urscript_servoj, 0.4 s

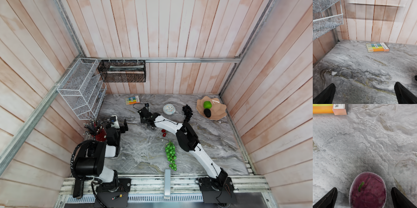R joints 48 148 125 -31 25 30, 471 112 38, 67 11 -74, 17 -99 1, 83. L joints 0 88 16 62 -6 -3, 380 321 119, 98 9 -20, 10 -99 4, 94. Camera -118 47 909, 64 0 -77, -1 -100 -1
servoj([0.8394, 2.5818, 2.1866, -0.5418, 0.4390, 0.5159]) # right
rq_move(29) # right
servoj([0.0041, 1.5407, 0.2742, 1.0735, -0.0970, -0.0576]) # left
rq_move(0) # left

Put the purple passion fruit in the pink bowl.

servoj([0.8332, 2.6072, 2.1981, -0.5381, 0.4240, 0.4952]) # right
rq_move(65) # right
